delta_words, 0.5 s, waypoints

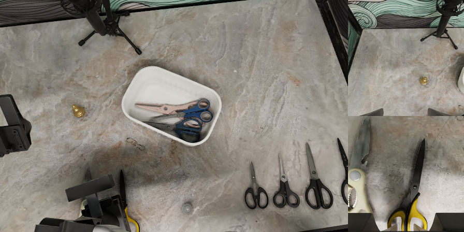R -122 714 -39, 4 96 27, 95 -12 30, 27. L -320 519 154, -11 67 74, 99 1 14, 74. Camera 735, 0 94 33, 100 0 0

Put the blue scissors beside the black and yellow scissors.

R left 3 up 19 cw 1 tipright 1 close 4 L right 0
